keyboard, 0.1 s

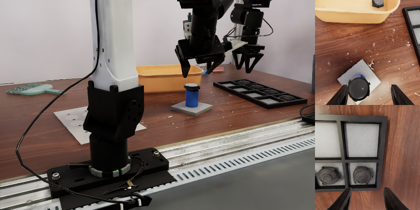R 309 202 1029, -10 99 3, -38 -6 92, 47. L 107 158 769, 1 81 58, 98 -13 16, 63. Camera 266, 0 32 95, 100 0 0

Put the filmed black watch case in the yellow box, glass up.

R> r1 w1 x2 L> f3
